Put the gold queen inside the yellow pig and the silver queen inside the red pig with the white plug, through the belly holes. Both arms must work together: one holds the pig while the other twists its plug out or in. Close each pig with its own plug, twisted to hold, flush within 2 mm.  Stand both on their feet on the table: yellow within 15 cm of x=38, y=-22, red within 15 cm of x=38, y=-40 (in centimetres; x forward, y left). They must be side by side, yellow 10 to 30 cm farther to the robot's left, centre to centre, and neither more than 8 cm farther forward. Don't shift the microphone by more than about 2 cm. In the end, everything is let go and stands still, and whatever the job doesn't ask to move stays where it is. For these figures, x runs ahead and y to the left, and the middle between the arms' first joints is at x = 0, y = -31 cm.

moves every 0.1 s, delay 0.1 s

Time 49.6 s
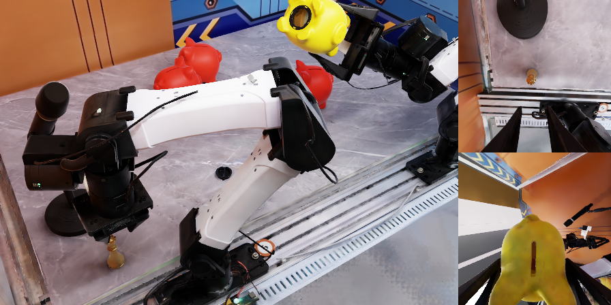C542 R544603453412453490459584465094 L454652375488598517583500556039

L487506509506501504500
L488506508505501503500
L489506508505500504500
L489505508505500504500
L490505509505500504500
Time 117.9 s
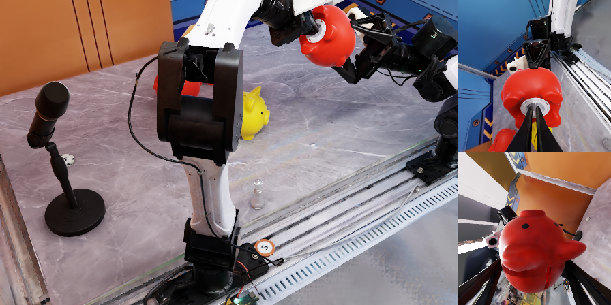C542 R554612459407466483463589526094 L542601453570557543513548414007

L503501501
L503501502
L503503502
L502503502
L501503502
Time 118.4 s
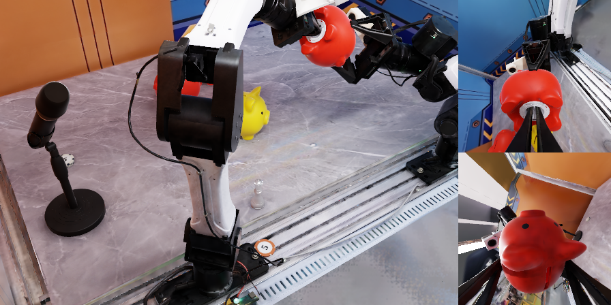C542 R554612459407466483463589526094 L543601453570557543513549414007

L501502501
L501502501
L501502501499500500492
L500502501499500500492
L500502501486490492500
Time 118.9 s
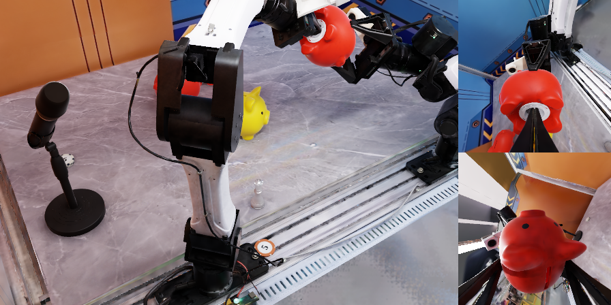C542 R554612459407466483463589526094 L544602453570557543515548413001

L500502501473480484500
L500502501463472478500
L500502501458468475499
L500502501455466473499
L500502500453464472499
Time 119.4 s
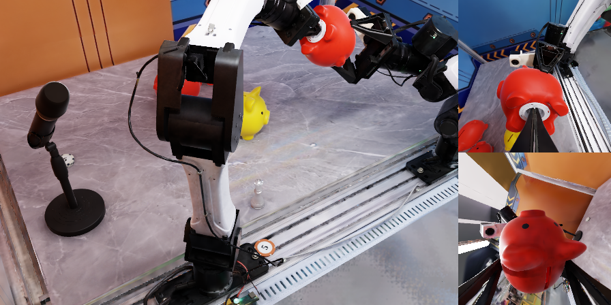C542 R554612459407466483463589526094 L543601454570557543548508412001

L500502500453464472499
L501502500452464471499
L501502500460470476499
L501502500468476481499
L501502500479485488499
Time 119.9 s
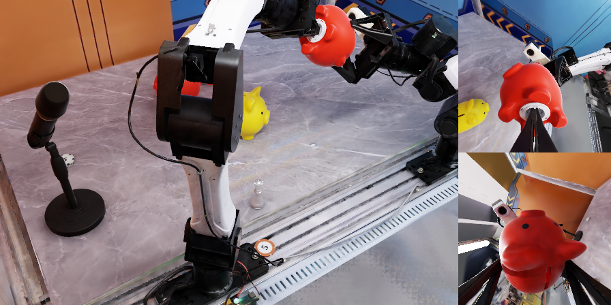C542 R554612459407466483463589526094 L543602454570557544571453448001

L501502500488492493499
L501502500493496497499
L501502500496499499499
L501502500
L501502500
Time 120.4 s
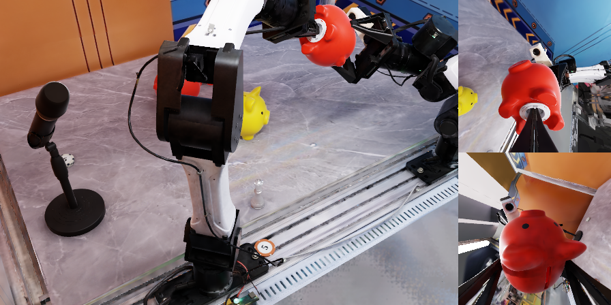C542 R554612459407466483463589526094 L542602454570557544572444458001

L501502500
L501502500
L501502500
L501502500
L501502500
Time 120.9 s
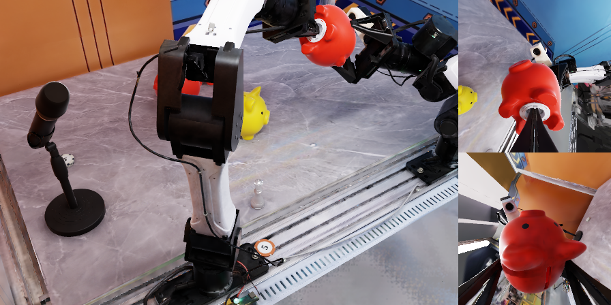C542 R554612459407466483463589526094 L542602454570557543572444459001

L501502500
L501502500
L499501499
L498500498
L496498497
L494497496
L493496494
L492494492
L492493492
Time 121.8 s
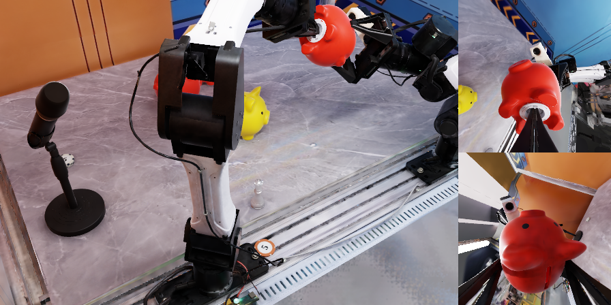C542 R554612459408466483463589526094 L542602454570558542571443459001

L490492492
L489491492
L489491492
L489490492
L489489491
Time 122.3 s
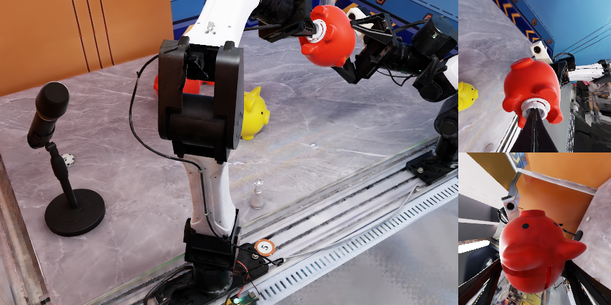C542 R554612459407466483463589526094 L540601453570559541571442460001

L490488492503500500499
L493486494505500499499
L495486495506500499499
L495485496506500499499
L495485496506500499499
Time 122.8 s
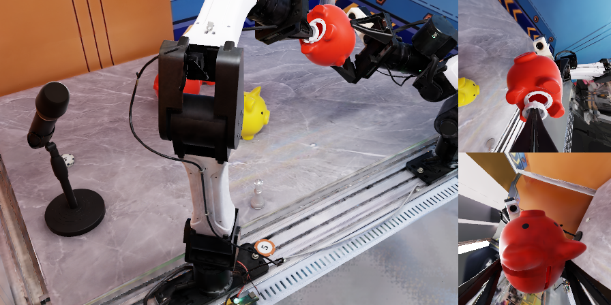C542 R554612459407466483463589527094 L539602452570560539572442462001

L495485496506500499499
L496486496506500499499
L498489497504500499499
L499494499
L500499502
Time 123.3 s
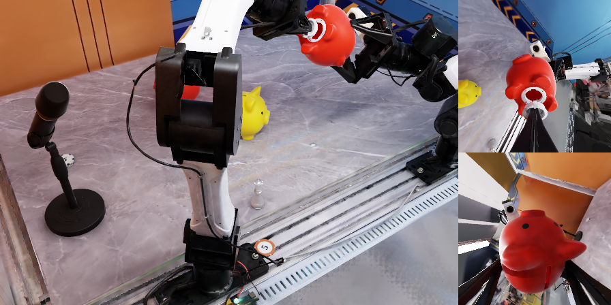C542 R554612459407466483463589527094 L538598450570557542571443459001

L500501502
L500502502
L500502502
L500502502
L500502502
L500502502
L500501502
L500501501
L500502501
L501502501
L501501501
L500502501
L500502501
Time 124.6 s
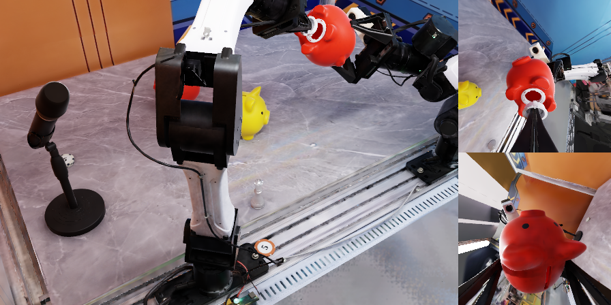C542 R554612459407466483463589527094 L538598451570557543571443458001

hold
hold
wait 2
L488498491499499501499
L476496482497497502499
L478496481497497502499
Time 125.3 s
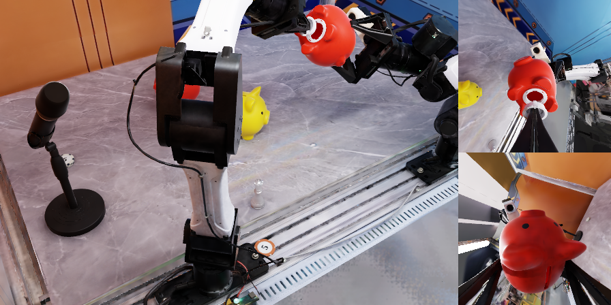C542 R554612459407466483463589526094 L535599451569558543572443461001

L478503474495496503499
L479511470494495504499
L472521468491492506499
L471533470488491508499
L471539475487490509499
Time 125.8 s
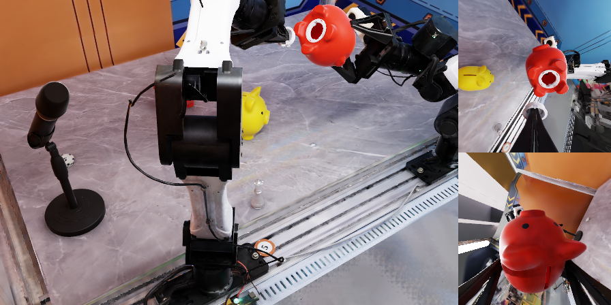C542 R554612459407466483463589526094 L525602444563563545577443472001

L471541479487490510499
L471542482487491511499
L472541484487491513499
L472542485487492513499
L472543486487493514499
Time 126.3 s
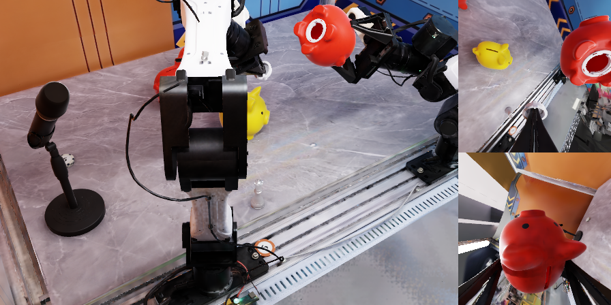C542 R554612459407466483463589526094 L515618439551576540585449490001

L471544487487493514499
L472544487487494514499
L472546488486495515499
L472547489486496515499
L472546491486496516499
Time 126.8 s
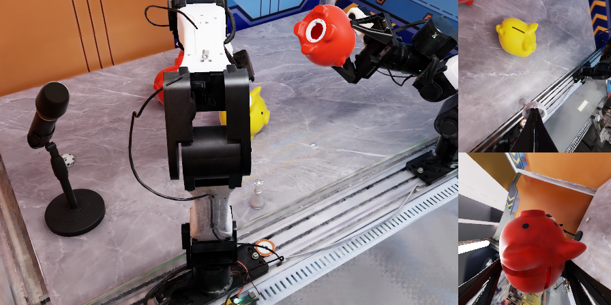C542 R554612459407466483463589526094 L506633437536588531592461503001

L471545490487497516499
L471544490487498516499
L471543490487498516499
L472543488486499516499
L472543487486500517499
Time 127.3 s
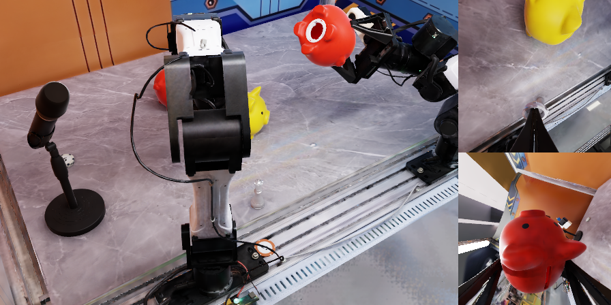C542 R554612459407466483463589526094 L497650435521596517597477511001

L473540486487501516499
L474539485488502515499
L476536486489502514499
L479532486490502513499
L483525488491501511499
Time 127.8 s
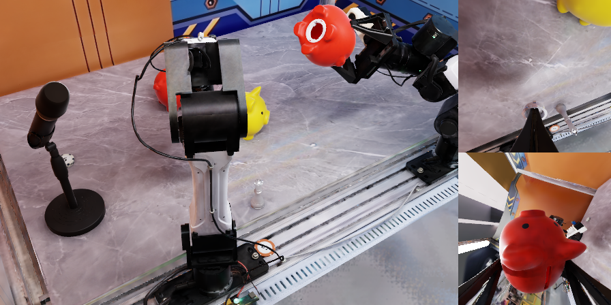C542 R554612459407466483463589526094 L490666432507600504599493511001

L487521489493501508499
L490518490495501506499
L493517489495501505499
L494515489495500504499
L494513490495500504499
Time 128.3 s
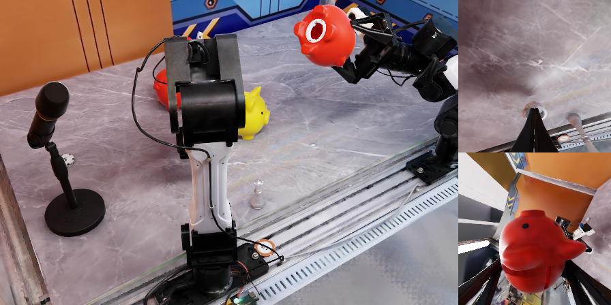C542 R554612459407466483463589526094 L488671432503600503599496511001

L495513489495500504499
L495513488495500504499
L495512488495500504499
L495509488495500503499
L496506489495500503499
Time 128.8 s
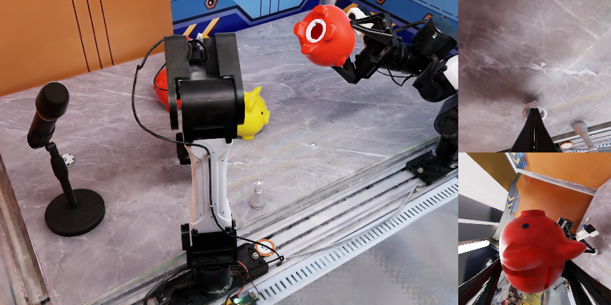C542 R554612459407466483463589526094 L488675433503600503599497511001

L496504488495500503499
L496504487494500503499
L496504487494500503499
L496504486494500503499
L497504487495500503499
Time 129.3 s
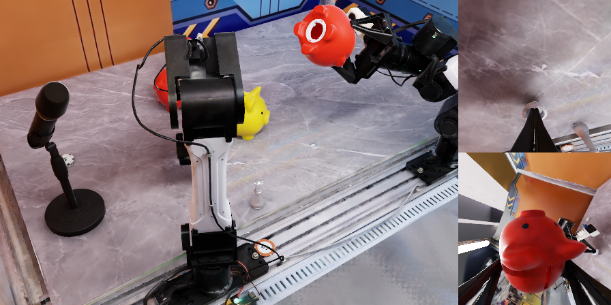C542 R554612459407466483463589526094 L488675432501600503599498511001

L498502489495500502499
L499501493497500501499
L500500496
hold
hold
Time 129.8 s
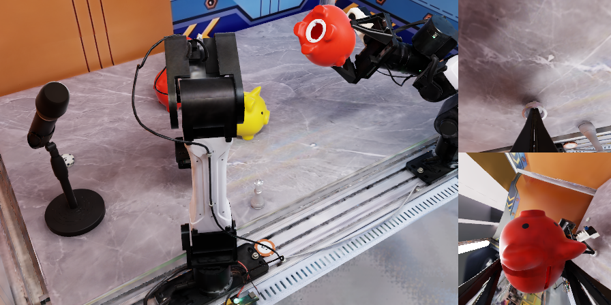C542 R554612459407466483463589526094 L487676429500600499599501511001

hold
L501502500
L501504500
L501506501
L500507503
L500507505
L500507506
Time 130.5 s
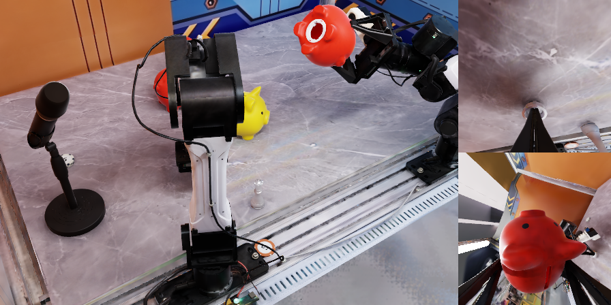C542 R554612459407466483463589526094 L487678428500600497599501511001

L500507507
L500508507
L500500500500500500499
L500500500
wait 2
L500500502501500500514
L500500502501500500508
L500499502501500500505
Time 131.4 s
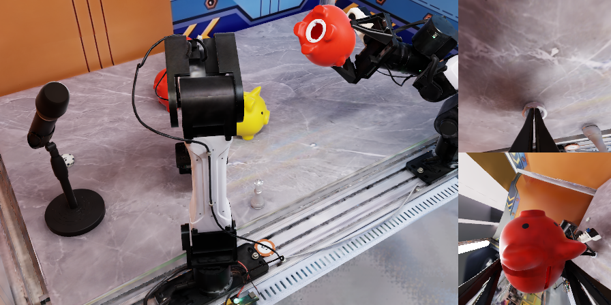C542 R554612459407466483463589526094 L487678428500600497599501511011

L500498502
L501488502
L501478502
L511467500500502499532
L520458499501504499532
